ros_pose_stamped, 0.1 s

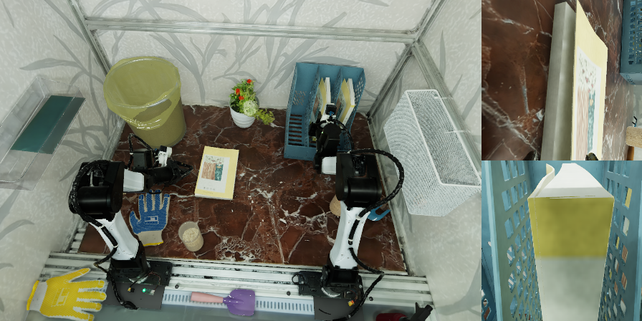R 594 -303 147, 100 -6 -5, -6 -100 -1, 17. L 368 205 43, 49 -74 -46, 7 -49 87, 28. Camera -143 -29 938, 54 3 -84, 6 -100 0
right_pose: {position: {x: 0.5939, y: -0.3031, z: 0.1472}, orientation: {x: 0.725, y: -0.025, z: 0.688, w: 0.018}}
right_gripper: {position: 0.0168}
left_pose: {position: {x: 0.3683, y: 0.2051, z: 0.0435}, orientation: {x: 0.840, y: 0.158, z: 0.202, w: 0.478}}
left_gripper: {position: 0.0280}

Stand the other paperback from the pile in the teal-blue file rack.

right_pose: {position: {x: 0.5979, y: -0.3041, z: 0.1439}, orientation: {x: 0.724, y: -0.022, z: 0.689, w: 0.021}}
right_gripper: {position: 0.0000}
left_pose: {position: {x: 0.3684, y: 0.2051, z: 0.0432}, orientation: {x: 0.840, y: 0.159, z: 0.202, w: 0.478}}
left_gripper: {position: 0.0281}
